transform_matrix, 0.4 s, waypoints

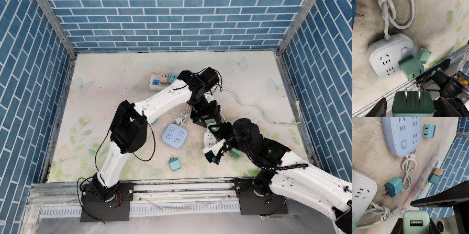R 203 -116 141, 61 54 -57, 32 50 81, 26. L 231 -117 141, -31 -49 -81, -8 -84 54, 59. Camera -131 50 901, 46 -3 -89, -3 -100 1
right matrix: -0.726 0.315 0.611 0.203 0.675 0.498 0.544 -0.116 -0.133 0.808 -0.575 0.141; gripper: 0.026
left matrix: 0.947 -0.080 -0.312 0.231 -0.233 -0.839 -0.492 -0.117 -0.223 0.538 -0.813 0.141; gripper: 0.059

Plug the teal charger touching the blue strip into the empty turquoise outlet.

right matrix: -0.727 0.345 0.594 0.200 0.680 0.486 0.550 -0.110 -0.099 0.803 -0.587 0.142; gripper: 0.000
left matrix: 0.944 -0.086 -0.317 0.246 -0.240 -0.842 -0.484 -0.088 -0.225 0.533 -0.816 0.167; gripper: 0.060
